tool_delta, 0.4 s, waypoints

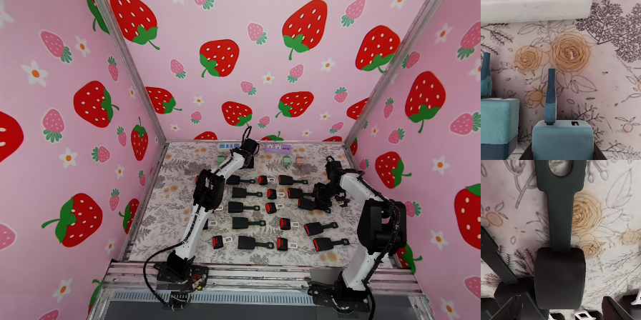R 339 843 428, -28 96 6, -25 -1 -97, 65. L 9 873 680, -2 86 51, 100 3 -1, 39. Camera 903, -1 78 63, 100 1 0

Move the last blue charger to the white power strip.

R500500500500500500501 L504504516498501501489
